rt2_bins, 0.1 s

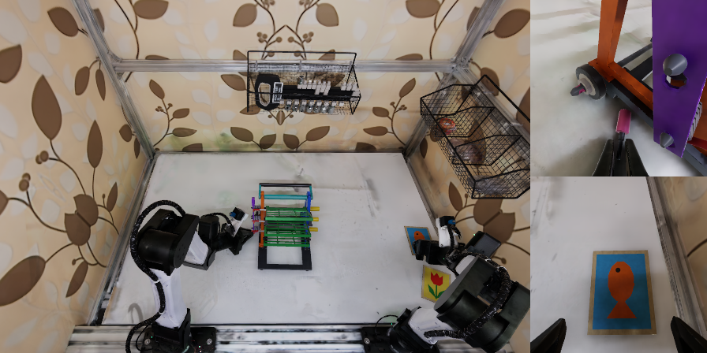R 265 -474 56, 69 -5 -72, -8 -100 -2, 93. L 333 123 14, 49 -74 -47, -74 -63 23, 10. Camera -130 63 898, 63 0 -77, 0 -100 0

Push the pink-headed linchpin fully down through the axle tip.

0 128 128 128 128 128 128 0 127 127 127 128 128 126 255
